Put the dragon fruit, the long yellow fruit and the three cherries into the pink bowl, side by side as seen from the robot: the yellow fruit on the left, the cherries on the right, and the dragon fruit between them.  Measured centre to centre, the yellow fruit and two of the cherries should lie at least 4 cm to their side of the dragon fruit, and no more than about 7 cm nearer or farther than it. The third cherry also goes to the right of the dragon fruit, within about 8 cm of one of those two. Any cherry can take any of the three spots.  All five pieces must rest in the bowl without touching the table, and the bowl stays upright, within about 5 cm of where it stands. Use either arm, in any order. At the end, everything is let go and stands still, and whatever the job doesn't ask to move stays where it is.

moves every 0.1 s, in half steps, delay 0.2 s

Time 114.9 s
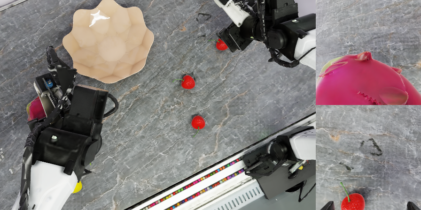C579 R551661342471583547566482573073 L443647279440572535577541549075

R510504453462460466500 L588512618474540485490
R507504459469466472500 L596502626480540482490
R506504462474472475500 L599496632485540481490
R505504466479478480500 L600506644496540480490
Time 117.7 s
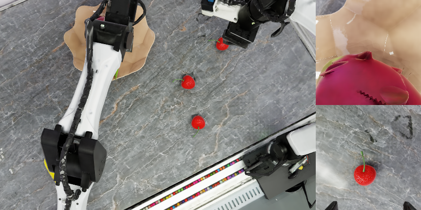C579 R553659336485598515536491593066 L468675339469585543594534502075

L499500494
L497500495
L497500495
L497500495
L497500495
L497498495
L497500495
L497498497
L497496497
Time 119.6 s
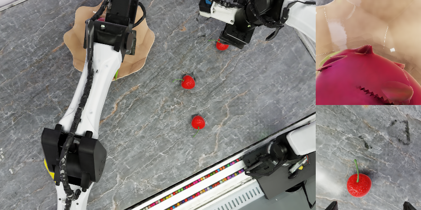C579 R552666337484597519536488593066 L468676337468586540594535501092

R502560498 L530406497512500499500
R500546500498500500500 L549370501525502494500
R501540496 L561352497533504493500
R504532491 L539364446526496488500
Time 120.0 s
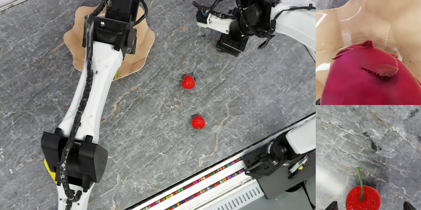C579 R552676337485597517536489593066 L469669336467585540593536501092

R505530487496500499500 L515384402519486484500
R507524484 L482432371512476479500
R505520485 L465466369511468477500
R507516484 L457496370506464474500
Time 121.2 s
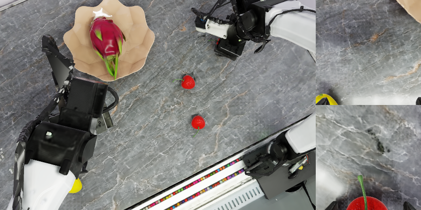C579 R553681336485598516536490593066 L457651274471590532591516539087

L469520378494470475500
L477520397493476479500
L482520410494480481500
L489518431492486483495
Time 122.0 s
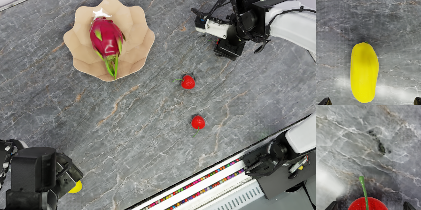C579 R552681336484598516535491593066 L445652244477594527578502562083

L507514486494500493500
L508514492494502493500
L508514492494500493500
L508514492494502493500
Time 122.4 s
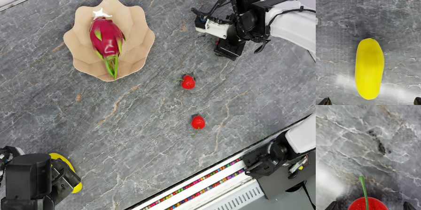C579 R552681336484598516535491593066 L444652241477594526577501564083

L508514492494500493500
L507512494494500493500
L505508497
L504504499
hold
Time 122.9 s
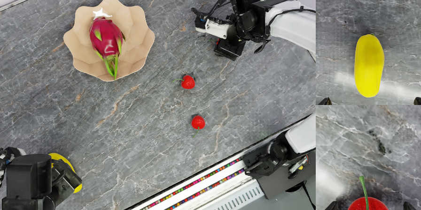C579 R552681336484598516535491593066 L445653241480595525577500563083

hold
hold
hold
hold
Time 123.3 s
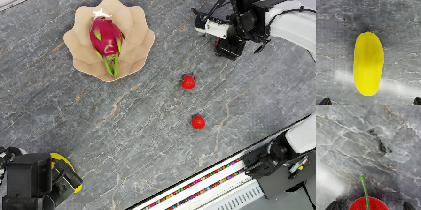C579 R552681336485598515535491593066 L445654240481595523577500563083

R500500500500500500460 L496506519511500502500
R500500500500500500460 L492516539519500504500
R500500500500500500460 L486544540522502505500
R500500500500500500464 L480562537520502508500
R501488487496496499465 L478572530516504509500
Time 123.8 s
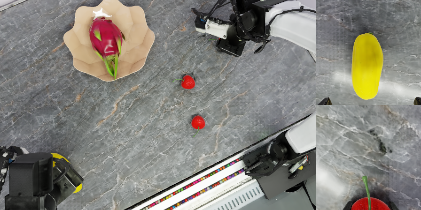C579 R552681336485598515535491593035 L445657241481595525577499564083

R503476477491494498465 L478570530514504507500
R499442476491488498490 L482558531512504508500
R494410483496484499490 L484548528510504506500
R471364507509476504490 L488532529510504506500
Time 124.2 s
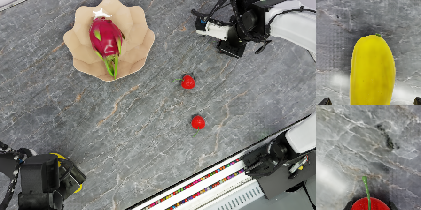C579 R553682334485598513534493594035 L443669241480595526577499564083

R450336523520470508490 L487524525510504506500
R410346530525464511490 L490518521507504505500
R383368528525460509490 L491514514505502505500
R360418517518462506490 L492506512505502505500
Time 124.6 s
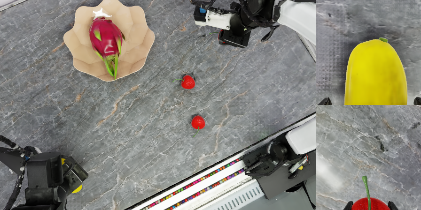C579 R549664336483598514524491597035 L442678242480595525577500563083

R351460513511464504490 L494502511505502505500
R351494511506468501490 L494498510505502505500
R352500515506472501490 L494498510505502505500
R342492527513472505490 L493498508505502505500
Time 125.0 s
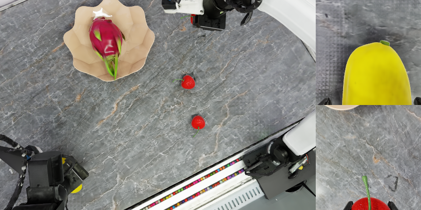C579 R529651340475595519505481598035 L442679242479594526577500563083

R334484537521472510490 L493498508503502503500
R347504538521474510490 L493496508
R362524535521474510490 L493496508
R404552528515482505490 L495496505
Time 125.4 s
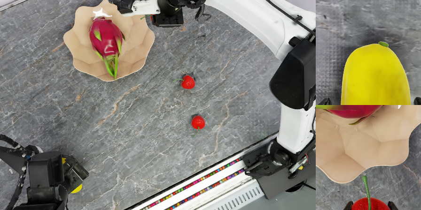C579 R500654343470594517486478597035 L442680243479594527578499563083

R430564526513488503490 L497496503
R450554525511494506490 L497498503
R457540528512498508490
R462524525512500508490
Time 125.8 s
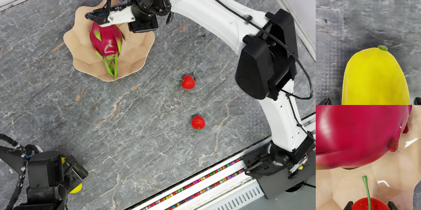C579 R487664344469594515476477594035 L441679243478594527578500562083

R466520520511500506490 L500496502
R471516517510500506490 L501496504
R475510516509500504490 L500496502
R479500515510502506490 L500496502
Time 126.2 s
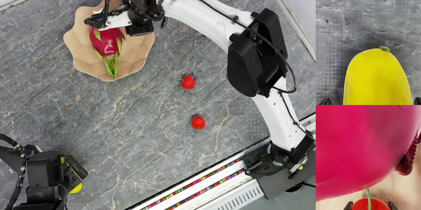C579 R484673346469594515475476594035 L441680243478594527578500562083

R481494515509502504490 L500498502
R481490515510502506490 L501496504
R482490512509502504490 L501496504
R482490512509502504490
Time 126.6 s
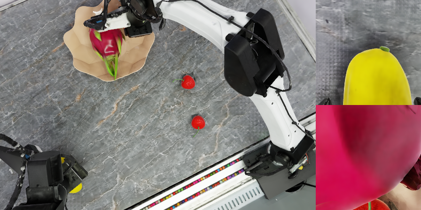C579 R483675346469594515475476594035 L441680243478594527578500562083

R484490512509502504490
R486492511509500504490
R490492510507502503490
R494494510
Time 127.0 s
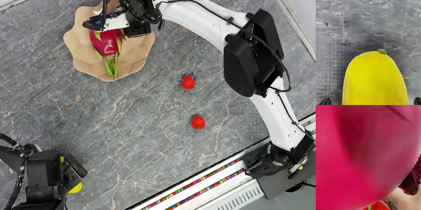C579 R482674346468593517475474593035 L441679244478594528578500562083

R497496507
R498496502
hold
hold
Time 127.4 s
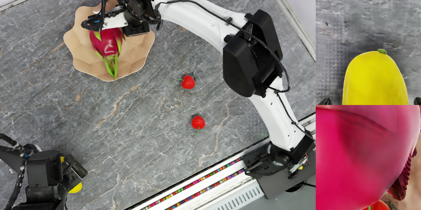C579 R481674347467593519475472593035 L441679244478594528578500562083

hold
R500498500500500502514 L500502500500500500460
R500498500500500502512 L500502500500500500460
R500498500500500500511 L500502500500500500460
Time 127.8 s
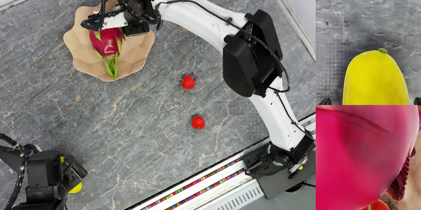C579 R481674348467592520476472593035 L441679244478594527578500562074

L500500500502500500460
L500500500502500500460
L500500500502500500460
hold
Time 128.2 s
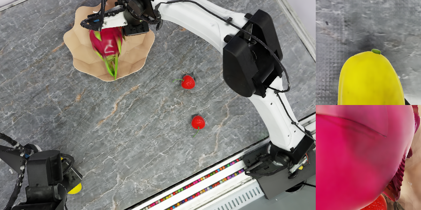C579 R481674348467592520476471593046 L441679244478594527578500562051

R510486488496498499500 L503490487494502499490
R516472480493498495500 L506480472487504499490
R520444471492498500500 L505448478487508499490
R519412467493496506500 L506420490489510498490
R522366470502498516500 L505384523500514498490
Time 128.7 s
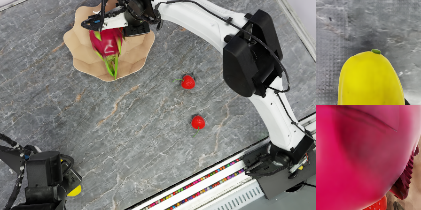C579 R482674347469593518476474593046 L441678242478594525578502562051

R527332474505500523500 L508366545504518499490
R564364445498516517500 L516376580506522499490
R597414419488530509500 L522398608504524499490
R624484393477544497508 L532452624494524499490
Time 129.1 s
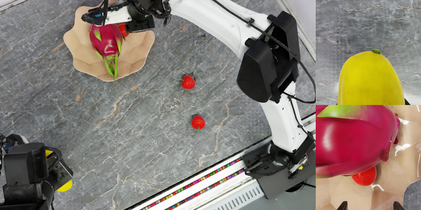C579 R485658343464591520477471593046 L440657250478592532581499559051

R626516396474552494508 L535486631491524498490
R614524407478556493509 L536504633491524498490
R604522413480556494505 L534506636493522497490
R588514427485552497505 L534502642495522497490
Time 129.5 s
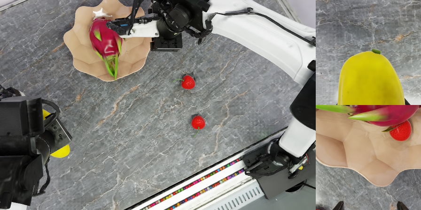C579 R505655325471595515495483598054 L443648271481592533586500550051

R580512435487546499500 L536502644495522497490
R564510449491540498500 L536504644497522497490
R556510455493532497500 L538508643497524497490
R540508469496526499500 L537514646502522498490
